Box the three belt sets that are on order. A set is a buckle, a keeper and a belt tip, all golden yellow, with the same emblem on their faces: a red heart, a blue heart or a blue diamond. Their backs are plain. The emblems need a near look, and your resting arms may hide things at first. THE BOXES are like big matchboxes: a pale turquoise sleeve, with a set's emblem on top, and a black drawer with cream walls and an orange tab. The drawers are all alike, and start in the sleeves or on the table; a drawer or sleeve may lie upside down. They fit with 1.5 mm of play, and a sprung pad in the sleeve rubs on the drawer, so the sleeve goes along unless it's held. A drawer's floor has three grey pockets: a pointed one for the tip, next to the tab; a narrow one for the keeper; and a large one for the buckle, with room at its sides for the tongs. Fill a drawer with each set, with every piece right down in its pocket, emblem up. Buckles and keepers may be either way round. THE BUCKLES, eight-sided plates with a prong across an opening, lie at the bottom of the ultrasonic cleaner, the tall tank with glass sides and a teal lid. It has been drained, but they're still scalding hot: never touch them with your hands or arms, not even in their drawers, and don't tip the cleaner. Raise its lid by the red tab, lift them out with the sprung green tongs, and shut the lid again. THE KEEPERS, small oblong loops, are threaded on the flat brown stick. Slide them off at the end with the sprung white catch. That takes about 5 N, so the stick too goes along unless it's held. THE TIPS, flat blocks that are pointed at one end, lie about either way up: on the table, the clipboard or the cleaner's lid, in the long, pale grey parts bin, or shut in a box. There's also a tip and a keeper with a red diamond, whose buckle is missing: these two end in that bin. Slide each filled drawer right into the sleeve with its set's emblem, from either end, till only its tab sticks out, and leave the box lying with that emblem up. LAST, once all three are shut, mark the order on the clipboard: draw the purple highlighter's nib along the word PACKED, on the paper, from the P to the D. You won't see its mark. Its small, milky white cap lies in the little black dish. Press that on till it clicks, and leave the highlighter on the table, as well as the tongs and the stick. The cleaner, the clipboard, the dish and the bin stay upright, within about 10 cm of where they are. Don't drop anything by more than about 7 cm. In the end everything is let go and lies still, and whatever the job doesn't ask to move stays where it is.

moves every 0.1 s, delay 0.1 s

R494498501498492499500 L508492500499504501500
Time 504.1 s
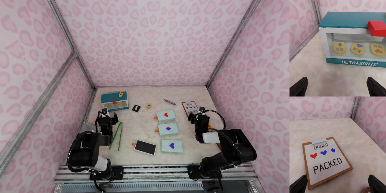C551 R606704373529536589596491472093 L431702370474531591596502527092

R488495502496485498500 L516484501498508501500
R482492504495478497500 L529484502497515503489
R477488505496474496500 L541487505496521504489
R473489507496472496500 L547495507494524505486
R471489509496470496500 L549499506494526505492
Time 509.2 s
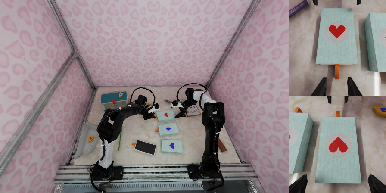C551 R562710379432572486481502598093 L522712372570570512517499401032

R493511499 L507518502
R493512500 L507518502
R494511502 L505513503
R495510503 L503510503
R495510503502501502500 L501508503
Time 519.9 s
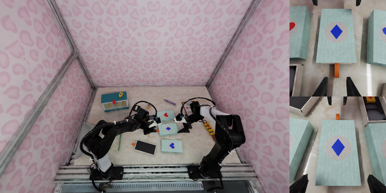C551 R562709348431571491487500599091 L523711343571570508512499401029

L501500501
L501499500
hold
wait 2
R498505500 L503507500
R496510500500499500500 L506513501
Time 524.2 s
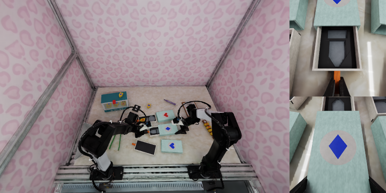C551 R559718348431571490487501599080 L506721341572569509512500401008

L464503493498499504492
L468502493498499504492
L472502494498499504492
L475501494498499504492
L478502494498498504492
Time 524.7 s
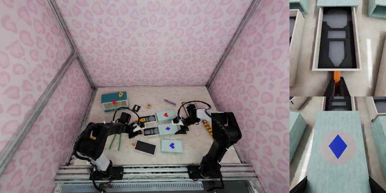C551 R559718347431571490487501599080 L496721340572569509512500401008

L480502494498498504492
L484501495498498503492
L484501496499499503492
L484500496499499502492
L483500496500499501492
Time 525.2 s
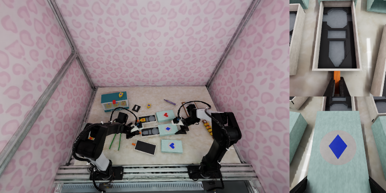C551 R559718347431571490486501599080 L492721339572569508511500401008

L486500496
L490499497
R500500502 L493499496
R500500503 L494499495
R500500503 L494499495
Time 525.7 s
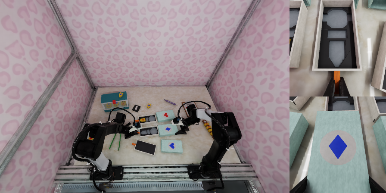C551 R559718347431571489486502599080 L489721340572569509512501401008

R500500503 L494499495
R500500503 L495499496
R500500503 L498499497
R500500503 L500499498
R500500503
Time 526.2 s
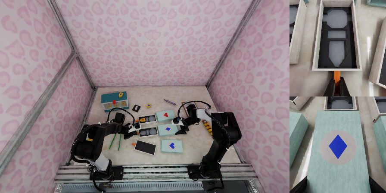C551 R559718347431571489486502599080 L488721339571570509512501401008

R500500502
hold
hold
hold
hold
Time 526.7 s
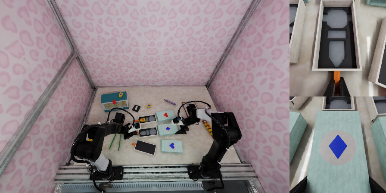C551 R559718347431571490486501599080 L488721339571570509512500401008

R500500500500500500514 L501499500499500499516
R500501499500500500513 L501499500500500499516
R500501499500500500512 L501499500500500499513
hold
hold
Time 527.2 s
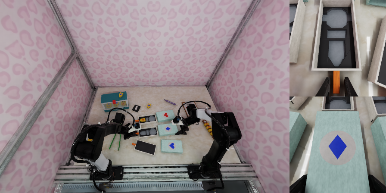C551 R559718348431571490486500599091 L488721338571570509512500401023

hold
R500493499 L501493501
R500486498 L501488501
R504472499 L500480500
R508460500 L499475501
R498458491500503500500 L496467502
R487463479498505500500 L493462502
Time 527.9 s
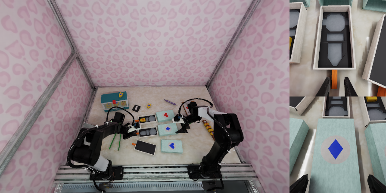C551 R560711349430571492487498599091 L487716338571570509513501401023

R476476467496507500500 L494472501
R468488462494508500500 L498484498
R473498470494509500500 L500495496497502500500
R474502478496511500500 L501496498
R473504482498513499500 L502495501
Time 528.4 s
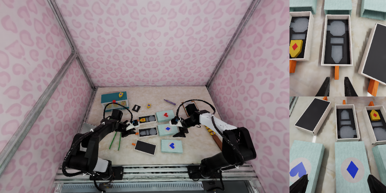C551 R550702336429570494492500600091 L485709338570570510514500401023

R470505480499513499500 L502495504
R469504482501514499500 L502495504
R468504485501516500500 L502498502
R467505486502517500500
R477503497502515500500
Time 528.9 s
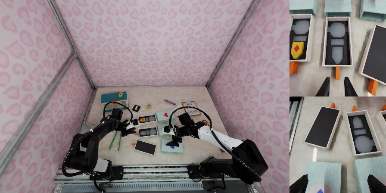C551 R538704322430572498500503600091 L486708338571570509513501401023

R477502500503516501500
R474502498504516501500
R470504490504515501500
R476500496504514502500
R479500504505515503500
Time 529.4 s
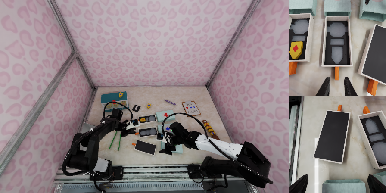C551 R528707313433574503509505599091 L486708338571570509512500401023

R481501506505514504500
R481503503505512504500
R483503503504510503500
R486502506505509503500
R487500507505508504500
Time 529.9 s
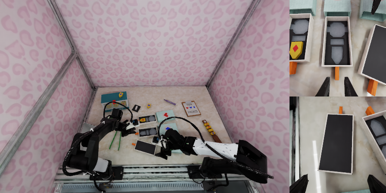C551 R522710309434574510519504598091 L486708338571570509512500401023

R488500506505507504500
R488500505504507504500
R488500505504506503500
R489499504504506503500
R491498506505505504500
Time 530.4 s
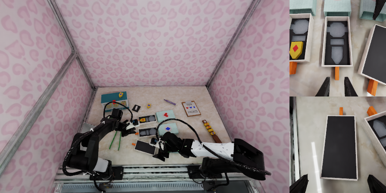C551 R520712308435575513523504597091 L486708338571570509512500401023

R492496508505505504500
R493496509505504504500
R494497508504503503500
R494497507504503503500
R494496507504503504500
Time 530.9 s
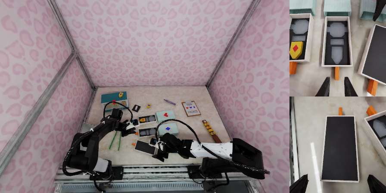C551 R519712308435574515525503597091 L486708338571570509512500401023

R495496506504502504500
R496496505503501503500
R497497503
R498498501
hold
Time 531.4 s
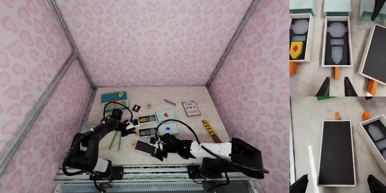C551 R518711309433572518527500596091 L486708338571570509512500401023

hold
hold
hold
R498505499
R496509500
R494513500
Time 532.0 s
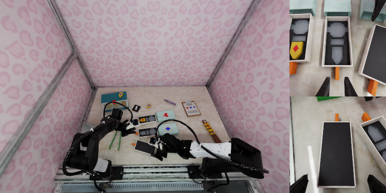C551 R517712309433572518527500596092 L486708338571570509512500401023

R494513500
R495507501
R494504502
R494503502
R495506502
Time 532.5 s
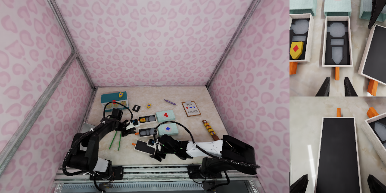C551 R515716309433572518526500597092 L486708338571570509512500401023

R496508501
R497508502
R497506501
R498503501
R498500501
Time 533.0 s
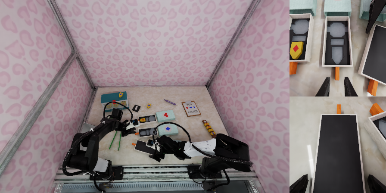C551 R514719309433572518526500597092 L486708338571570509512500401023

hold
hold
hold
hold
R501501500499501500460
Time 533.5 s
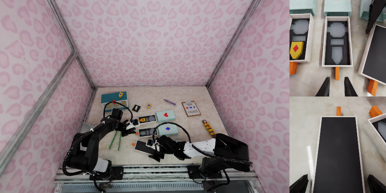C551 R514719310433571518526500597092 L486708338571570509512500401023

R501501500500501500460
R501501500500500500460
R501501500500500499460
R501501500500500499460
R501501500500500499460
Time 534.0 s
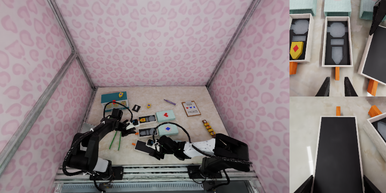C551 R514719310432571519527500596069 L486708338571570509512500401023

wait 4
R501487500
R501473500
R503459501498501501490
R502448504497501503490
R503450504496501504490
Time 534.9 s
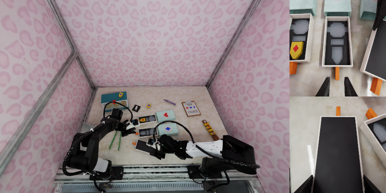C551 R515713309433572519527500596069 L486708338571570509512500401023

R507453503492501504490 L501495499505502499506
R511456502490501504490 L502490497510504498506
R511453501488500505490 L503486495514506497500
R514457501484501509490 L504481492519508496506
R518464502480501512490 L504480490522509495506
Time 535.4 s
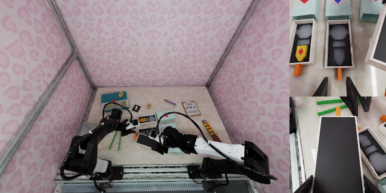C551 R518696313431570517531508595069 L486705339572568513510508401030

R522476501477501513490 L504479490524509495509
R521482499476500515490 L504478491525510495506
R519485497476499516490 L504477493525510495509
R519489496475498517490 L504477494526510495507
R519492494475498517490 L504478492526510495509
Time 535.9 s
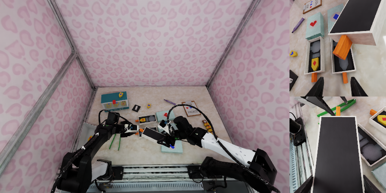C551 R527690319423564507538536585069 L488696336578558524501536407044

R519492493475497518490 L504478492526510495506
R516488493474497518490 L504478492526510495509
R515485493474497519490 L504477493527509495507
R503477489474497519490 L503478493527509495509
R492470487475498520490 L503477494527509495506
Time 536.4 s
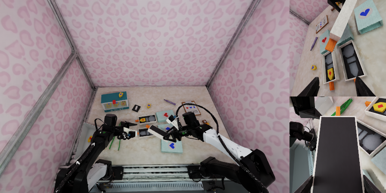C551 R536690323414551497536564568069 L490687333584545530494563423058

R482465487475498520490 L503476495527509495509
R478463490476500520490 L503476494527509496507
R477464491475500520490 L503477493527509496509
R478464492475501519490 L503477493527509495506
R478460494476502519490 L503478493527509495509
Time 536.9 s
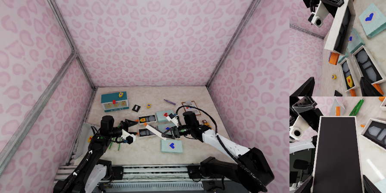C551 R530682321406532490525587542069 L491678332590529532491585447072

R478458496478502519490 L502477493527509495506
R479457497479502519490 L502475493528508495509
R480457498479502519490 L502474492529508495506
R480458499479503518490 L502475492529508495509
R481458500480504518490 L502475492528508495507
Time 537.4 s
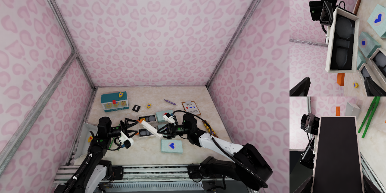C551 R522673320401512488510599511069 L493669329595514527492597477086

R488465502487504514490 L501483495521505497500
R495474503494504511490 L500491497513502498500
R500481503500503507490 L498498500507499499500
R501487501502502505490 L498503501503498500500
R501491500503501503490 L498504502
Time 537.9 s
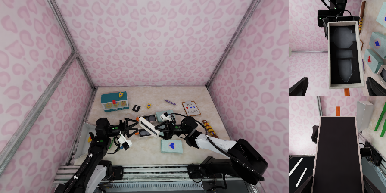C551 R518665320400499491499600494069 L494662327598505521495600498091

R501492499503501503490 L498505502
R501494499503500503490 L498504502
R501495499503500502490 L498503503
R501496499 L498500503
L499500503
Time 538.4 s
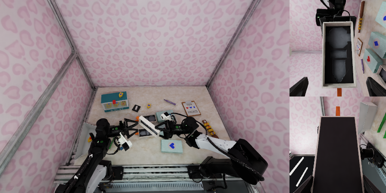C551 R518664320400496492497600496069 L494663327597505522495600498091

hold
hold
hold
hold
hold
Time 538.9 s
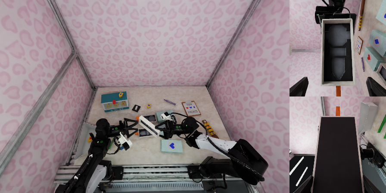C551 R518663320400496492496600497069 L493663328597505524495600499091

hold
hold
hold
L505500505
L509500509499501499500
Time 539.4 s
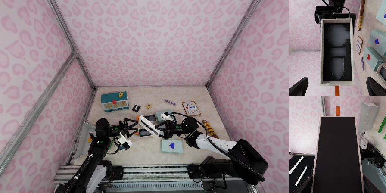C551 R518663320400496492496600498069 L493663328597505524495600499091

L509500510
L511498510
L510494509
L511490507
L510490508
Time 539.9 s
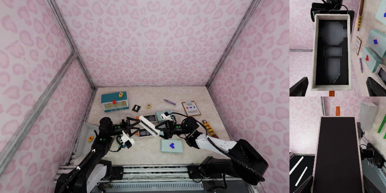C551 R518663320400496492497600497069 L497666331597506523495600496091

L507489507
L507487507
L508487508
L509487508
L507487507
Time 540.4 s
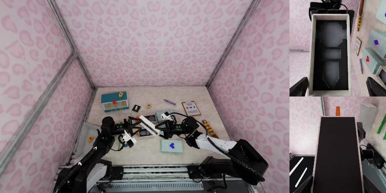C551 R518663321400496493497600497069 L499667332597506523495600496091

R499500497 L505488505
R499500496 L505488503
R499500497 L504488503
L503488503
L503488503
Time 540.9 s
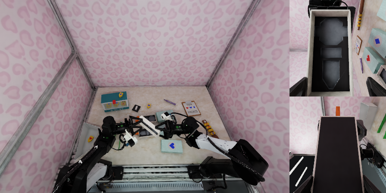C551 R518663320400497491497600497069 L500666333597506524495600497091

L503490502
L502495501
hold
hold
hold
